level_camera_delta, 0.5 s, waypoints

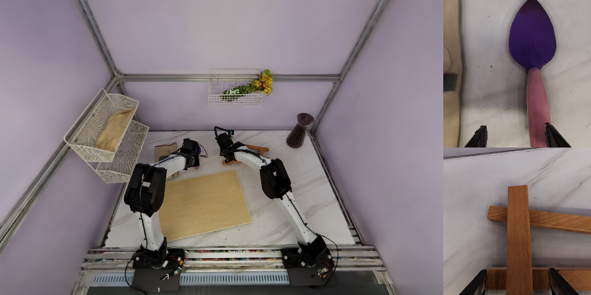R 54 846 681, 8 73 68, 99 -1 -11, 55. L -167 821 582, -7 82 57, 99 -1 14, 51. Camera 882, 0 77 64, 100 -1 0

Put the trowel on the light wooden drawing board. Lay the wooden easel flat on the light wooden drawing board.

R500500500500500500499 L521537522498494501499
